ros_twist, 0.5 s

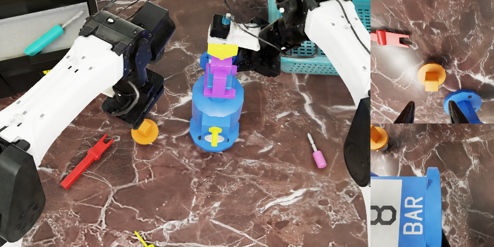R 468 -93 97, 4 56 -83, 100 -9 -2, 9. L 361 93 104, 1 -1 -100, 86 -51 1, 43. Camera 7 -2 857, 41 1 -91, 0 -100 -1

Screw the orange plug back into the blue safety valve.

right_twist: {linear: {x: 0.000, y: 0.000, z: 0.000}, angular: {x: 0.00, y: 0.00, z: 0.00}}
right_gripper: {position: 0.000}
left_twist: {linear: {x: 0.000, y: -0.003, z: -0.049}, angular: {x: 0.00, y: 0.01, z: -0.01}}
left_gripper: {position: 0.044}
